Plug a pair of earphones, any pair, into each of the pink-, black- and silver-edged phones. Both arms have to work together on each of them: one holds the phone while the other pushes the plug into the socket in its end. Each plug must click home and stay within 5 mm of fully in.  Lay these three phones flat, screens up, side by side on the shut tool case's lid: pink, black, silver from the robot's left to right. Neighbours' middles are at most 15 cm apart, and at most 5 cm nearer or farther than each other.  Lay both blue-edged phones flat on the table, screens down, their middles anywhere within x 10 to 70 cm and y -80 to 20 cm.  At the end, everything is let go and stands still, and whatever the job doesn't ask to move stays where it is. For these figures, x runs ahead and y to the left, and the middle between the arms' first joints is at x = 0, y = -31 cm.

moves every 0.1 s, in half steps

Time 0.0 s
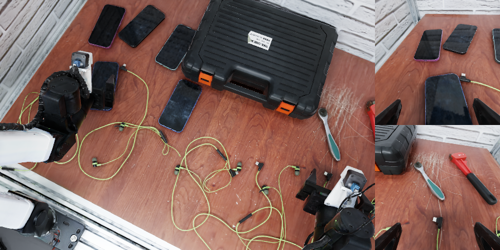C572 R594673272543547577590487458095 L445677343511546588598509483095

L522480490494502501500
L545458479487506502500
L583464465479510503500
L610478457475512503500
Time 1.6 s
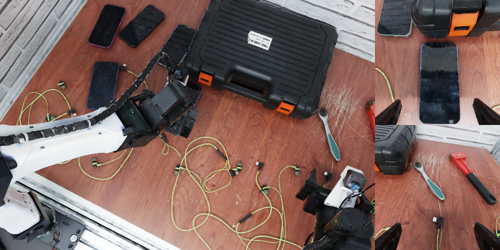C572 R594673272543547577590487458095 L498677318524582552591501457095

hold
hold
L504498500
L504498500
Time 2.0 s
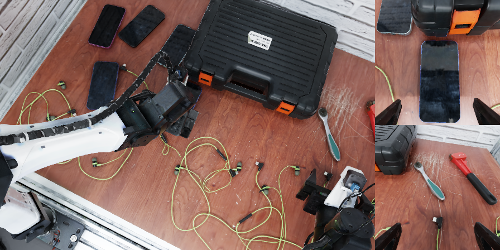C572 R594673272543547577590487458095 L498677318523583551591500458095

hold
hold
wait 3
L510512511
L517528521501504502500
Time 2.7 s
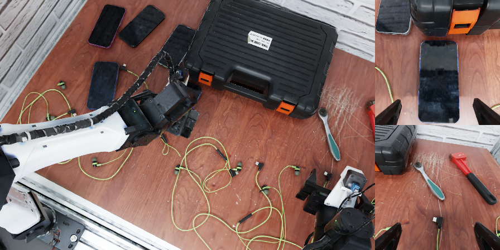C572 R594673272543547577590487458095 L499679318523583550591501458095

L517538521
L513538518
L509530514505504496500
L506530513506502495500
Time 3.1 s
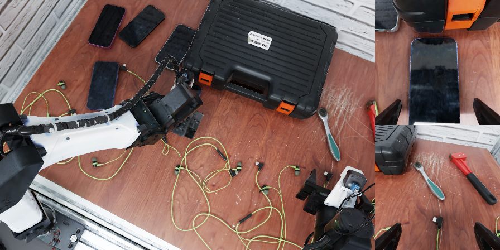C572 R594673272543547577590487458095 L501684319522584549590501457095

L500536509
L494546505
L491534504
L494518505
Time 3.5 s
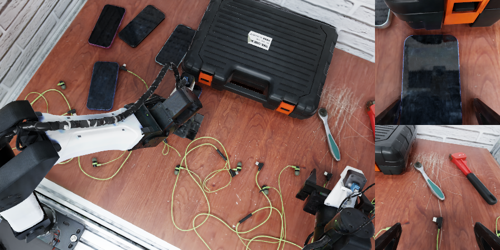C572 R594673272543547577590487458095 L502689320524583550590500457095

L491512504
L489512501
L487512502501500502460
L487512502499500503460
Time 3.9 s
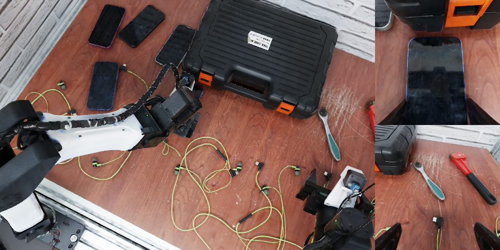C572 R594673272543547577590487458095 L502689321524582551590501457074

L488512499499502503460
L490512498498502501460
L489512496496500502460
L489510496496500502460
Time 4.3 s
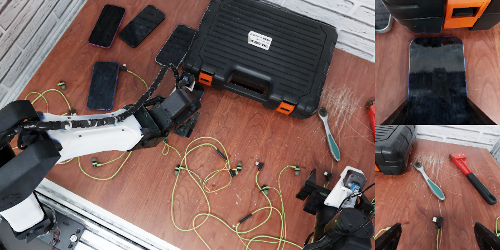C572 R594673272543547577590487458095 L502689321525582552590501456072

L489510496
L488510497
L488510494
L488512494
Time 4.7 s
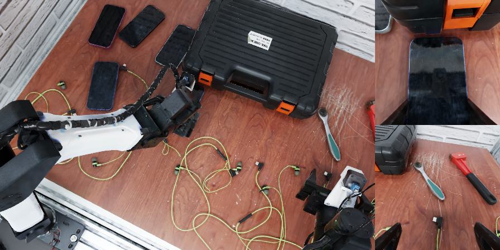C572 R594673272543547577590487458095 L502689321525582552590501456072

L485448487
L482386480
R479470508501500515500 L479356475
R459440515504498531500 L493332481
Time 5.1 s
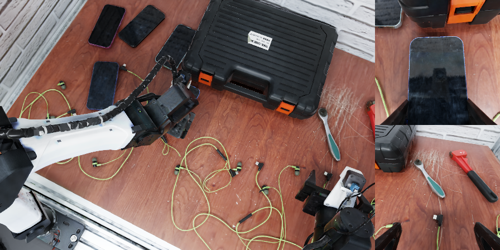C572 R593673271542550576590489458095 L499680318522585548589502455072

R422432532508496558500 L512340479491492471490
R395440545511496579500 L517364465473488453490
R371482541504496598500 L522392454457486436490
R363506534498496607500 L531400454451486424490
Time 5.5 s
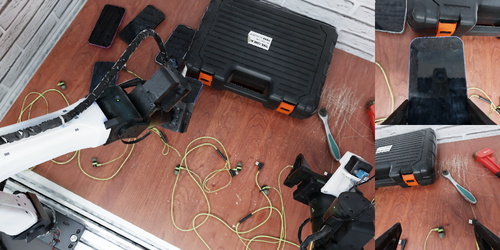C572 R578663279521554581590522462095 L500664313536585538590480461072

R361498535499496611500 L541400456449484416490
R363480543505498613500 L548400451446486410490
R361460548507498612500 L555402447447486406490
R358442552507498614500 L559398452448486403490
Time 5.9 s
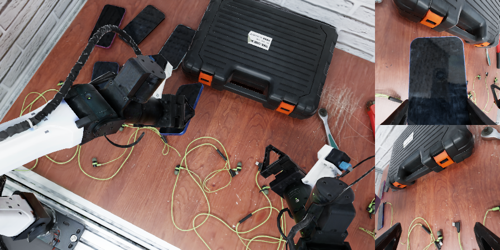C572 R557663284490557581567564463095 L503659307561577521579441484072

R359422558512498614500 L562404457450486400490
R361408561514498613500 L563410461451486397490
R365410562515498610500 L563412466456488397490
R370412562516498609500 L563406470457488396490
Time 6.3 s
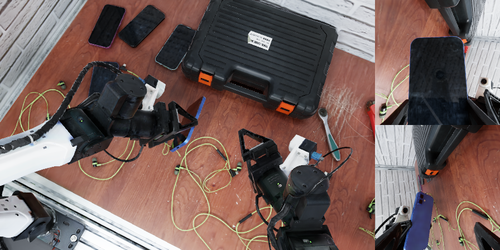C572 R538658290465546582531588464095 L506660300580558511557419511072

R393434555518500593500 L560400483471490405490
R416452547519500577500 L557404489481492414490
R452452534518502551500 L545406496493496435490
R477452522517502532500 L535404499505500449490
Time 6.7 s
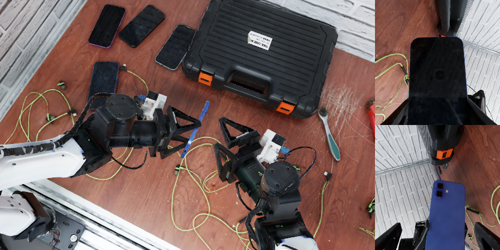C572 R524657296451529583496593465095 L510661297593535511530411533072

R492452511515502517500 L528400502512502461490
R494464507513500509500 L522412500514504469490
R495476504510500506500 L517430499513506476490
R495480504509498505500 L515436495512506479490
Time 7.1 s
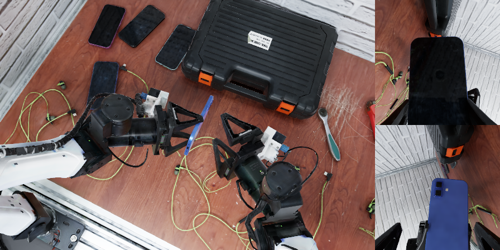C572 R523653297451521585489595470095 L512656298596526512520408533072

R495486503505498502500 L514442498512506483490
R496494502 L511450499511504486490
L508460503510502489490
L506468504507500492490
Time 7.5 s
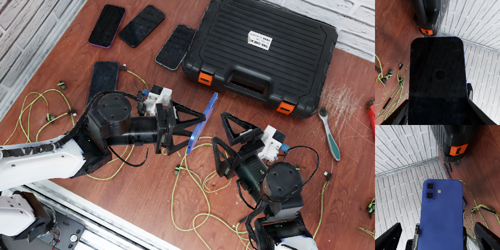C572 R523651297450519585488595471095 L513650297597519511515406529072

L504484503505500496490
L501496502
hold
L499506503
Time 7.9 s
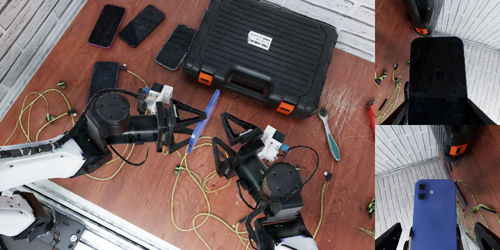C572 R523651297450519585488595471095 L514648297598517511514405528072

L499506503
L498504501
L498506501
L498506501
L500504500
L500504500
L500504500
L498504501
L500504500
